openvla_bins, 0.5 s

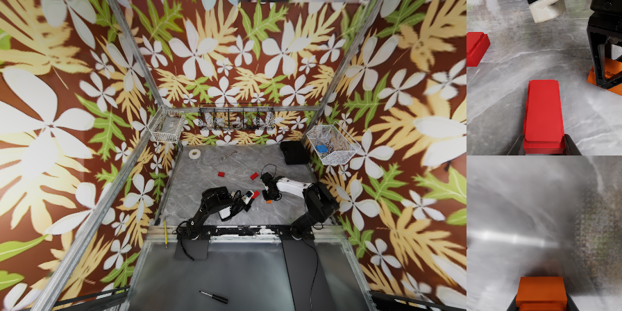R 247 304 917, 1 63 78, 99 -12 8, 30. L 129 299 921, 73 -24 64, 64 59 -50, 31. Camera 922, -2 -64 -77

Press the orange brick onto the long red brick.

125 105 104 127 159 164 0 128 128 128 128 128 128 0
